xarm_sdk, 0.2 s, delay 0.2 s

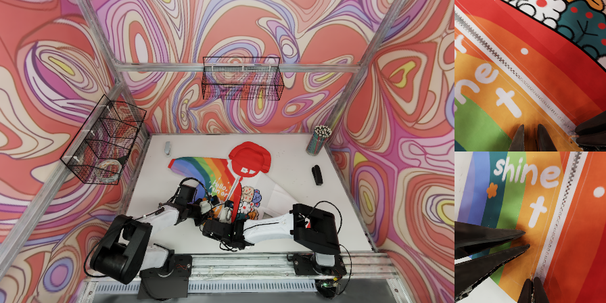R 162 114 36, 55 36 -76, -12 -86 -50, 2. L 206 131 32, 19 -66 -73, -95 -31 3, 11. Camera -126 66 878, 64 -1 -77, -1 -100 0
right.set_servo_cartesian([161.6, 113.8, 36.2, -146.8, -25.4, -23.5])
right.set_gripper_position(18)
left.set_servo_cartesian([206.1, 130.7, 31.7, 177.5, -43.1, -70.5])
left.set_gripper_position(104)

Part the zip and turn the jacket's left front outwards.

right.set_servo_cartesian([158.1, 115.2, 36.5, -146.6, -25.3, -23.4])
right.set_gripper_position(1)
left.set_servo_cartesian([215.0, 128.3, 31.8, 179.0, -42.6, -71.0])
left.set_gripper_position(39)
